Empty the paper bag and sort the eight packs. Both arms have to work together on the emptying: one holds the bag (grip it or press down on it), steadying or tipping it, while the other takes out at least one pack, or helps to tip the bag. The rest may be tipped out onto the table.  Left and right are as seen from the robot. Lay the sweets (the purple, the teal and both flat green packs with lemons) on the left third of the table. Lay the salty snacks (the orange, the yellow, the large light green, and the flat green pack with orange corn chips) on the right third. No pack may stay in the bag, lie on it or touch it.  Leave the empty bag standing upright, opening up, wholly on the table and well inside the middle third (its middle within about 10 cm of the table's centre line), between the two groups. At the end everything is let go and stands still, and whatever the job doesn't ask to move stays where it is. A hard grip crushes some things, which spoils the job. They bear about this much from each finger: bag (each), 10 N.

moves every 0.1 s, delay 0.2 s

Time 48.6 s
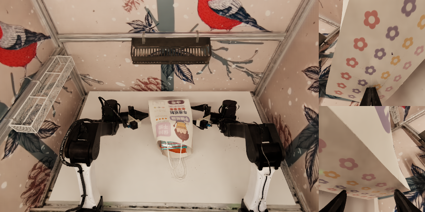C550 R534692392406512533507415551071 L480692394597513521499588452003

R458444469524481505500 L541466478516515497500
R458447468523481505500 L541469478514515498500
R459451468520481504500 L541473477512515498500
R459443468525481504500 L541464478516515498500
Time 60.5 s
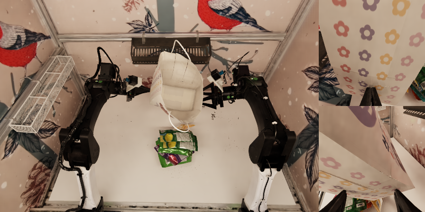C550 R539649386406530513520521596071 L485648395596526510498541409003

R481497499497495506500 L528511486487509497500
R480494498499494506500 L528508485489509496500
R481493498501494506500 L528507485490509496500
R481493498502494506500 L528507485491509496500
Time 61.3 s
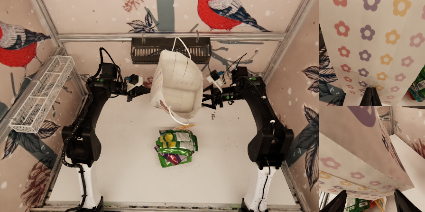C550 R539651386405530512521529593071 L485650396596527508499533406003

R481493498503494505500 L528507485493509496500
R481493498503494505500 L528507485493509496500
R481493498503494505500 L528507485493509496500
R481494498503494505500 L528507485493509496500
R476499503502493506500 L523515489492508496500
R471505508500492506500 L519524493490507496500
R464514515498492506500 L512535499488506496500
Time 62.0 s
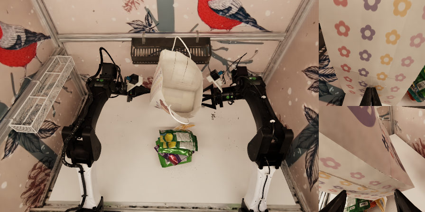C550 R539651386405530511521529593071 L485650396596527508499533406003

R458520518497491505500 L507543504485506496500
R461514512498492505500 L510538501486507496500
R461513512499492505500 L510539500487507496500
R461513511499493506500 L511535498488507495500
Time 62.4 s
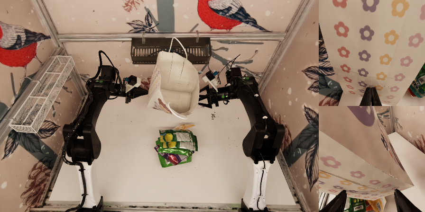C550 R535658392405530508519535592071 L481658400595529510502527404003

R464507509501493506500 L514525496491507494500
R462514510500492506500 L513529497490507494500
R461518510499492506500 L513531498489506494500
R460525510498492506500 L513537499488506493500
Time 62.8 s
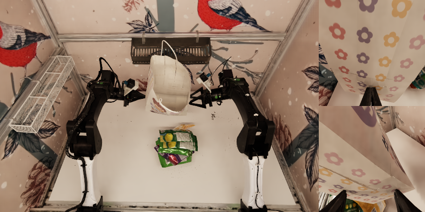C550 R531665397405529505517541590071 L477668404595531509503520402003

R459532508496492505500 L513542499487505493500
R460534507497492505500 L515544498488506493500
R461535505498491505500 L517545496489507493500
R463537502498492504500 L520547494489507493500
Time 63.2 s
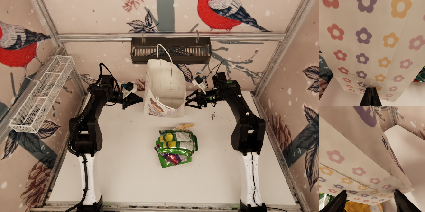C550 R528675403404527502515547587071 L473678407594532510506512401003

R465534499499492504500 L522543492491507492500
R467522495501492504500 L524530490493508492500
R467519494502492504500 L525526489494508492500
R468517493503493504500 L525525489494508492500
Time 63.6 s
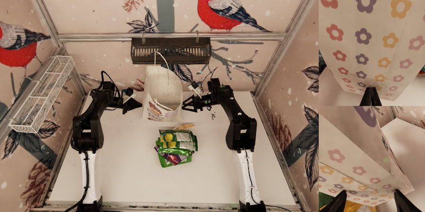C550 R525687406404527499514553584071 L471692410594533508507505400003

R468516492504493504500 L526522488495507492500
R468514492504493505500 L526519488495507492500
R468508492505493504500 L527517487495507492500
R469503492505493504500 L527512487495507492500
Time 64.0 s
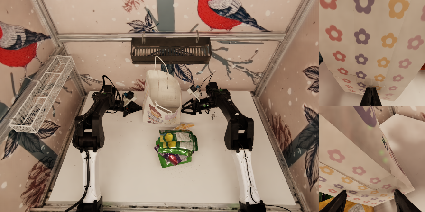C550 R525695407403526498513555582071 L470699410594533508507504400003

R469505490504492504500 L527514486493507492500
R469508490503492503500 L528517485492507492500
R469510489502492503500 L528519485492507492500
R469511489502492503500 L528520484492507492500
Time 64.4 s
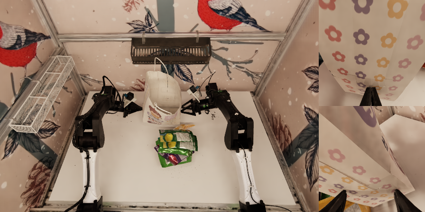C550 R525696408403526499513554583071 L470700411594533508507506400003

R469509488502493503500 L528518484492507492500
R469505488503493503500 L528514484492507492500
R469503488503493504500 L528512484492508492500
R469499489504493503500 L528509484492508492500
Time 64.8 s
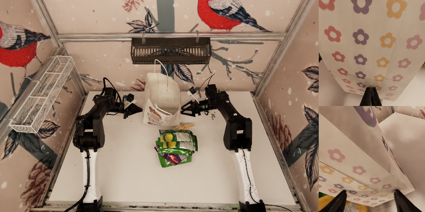C550 R525699408403525498513555583071 L470703411594533508507506400003

R469496489504493503500 L529508484492507492500
R469495489505493503500 L528505485493507492500
R469495489505493503500 L528506484493507492500
R469495488504493503500 L528505484493507492500
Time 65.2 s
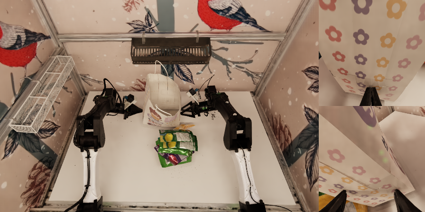C550 R525701408403525498513555582071 L470704411594533508507505400003

R469495488504493503500 L529505484493507492500
R469495488504493503500 L529505483493507492500
R469494488504493503500 L529505483493507492500
R469494488504493503500 L529505483493507492500
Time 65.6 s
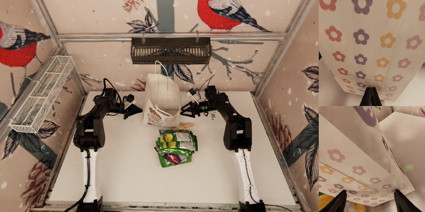C550 R524701408403525498513555583071 L470705411594533508507505400003

R469493488504493503500 L529503483493508492500
R469493488504492503500 L529503483493508492500
R469493488504492503500 L529503483493508492500
R469493488504492503500 L529502485494507492500
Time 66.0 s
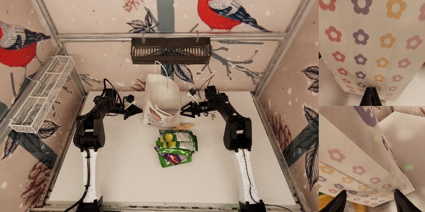C550 R524701408403525498513555582071 L470705411594533508507505400003

R469496487504493503500 L529503485494507492500
R469497487504493503500 L528503485494507492500
R469498487504493503500 L529503485494507492500
R469492488505493503500 L529503484494508492500
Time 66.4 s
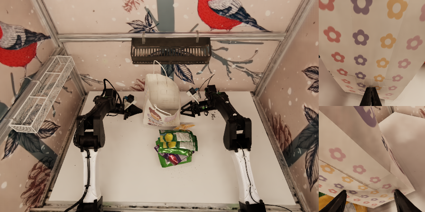C550 R524701408403525498512556582071 L470705411594533508507504400003

R470491488506493503500 L529503484493508492500
R470491488505493502500 L529503484493508492500
R470490488505493502500 L529503485494507492500
R470489489505493502500 L529503485494507492500
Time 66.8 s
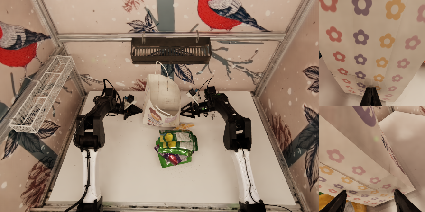C550 R524702408403524498512556582071 L470705411594533508507505400003

R470489489506493502500 L529503484494507492500
R470489489506493502500 L529503484494507492500
R470489489505493502500 L529503484494507492500
R470489489505493502500 L529502484493507493500
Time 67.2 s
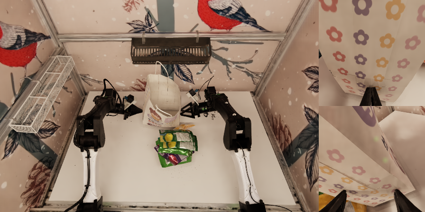C550 R524702408403524498512556582071 L470705411594533508507505400003

R470489489505493503500 L529502484493508493500
R470489489506493503500 L529502484493508493500
R470489489506493503500 L529501484494507493500
R470489489506493503500 L529503484494507493500
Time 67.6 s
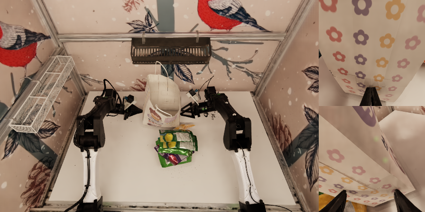C550 R524702408403525498512557582071 L470705411594532508507504400003

R470490489506493502500 L529504484494507493500
R470490489506493503500 L529502484494507493500
R470489489506493503500 L529502484494507493500
R466493489503493503500 L525506484491507493500
